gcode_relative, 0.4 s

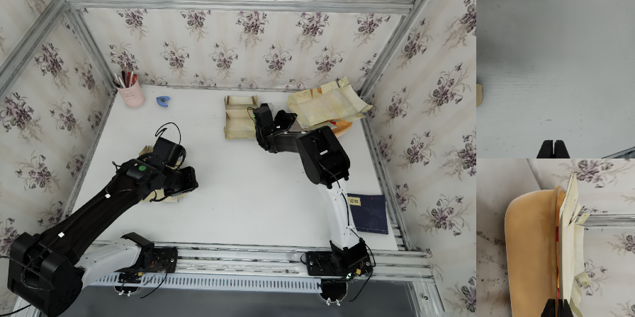R 532 -202 77, 68 -71 -17, 6 -18 98, 1. L 209 152 115, 27 -41 -87, 9 -89 45, 0. Camera -118 15 832, 51 0 -86, 2 -100 1

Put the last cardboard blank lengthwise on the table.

T1 G91 G1 X-1.0 Y2.0 Z31.4 A-0.3 B-0.3 C0.0 S0.4
